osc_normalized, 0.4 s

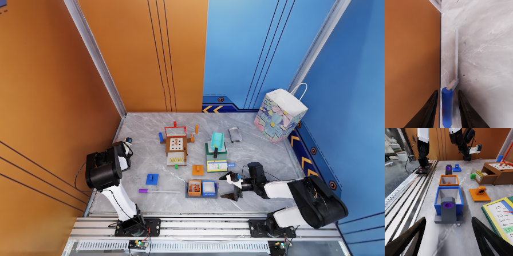R 172 -94 65, 2 94 -34, 100 -2 0, 82. L 389 512 28, 61 53 -59, -1 -73 -68, 35. Camera -124 54 879, 64 1 -76, 1 -100 0

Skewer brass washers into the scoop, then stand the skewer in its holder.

[0.000, 0.000, 0.000, 0.000, 0.000, 0.000, -0.80, 0.001, -0.008, 0.020, 0.003, 0.007, 0.000, 1.00]
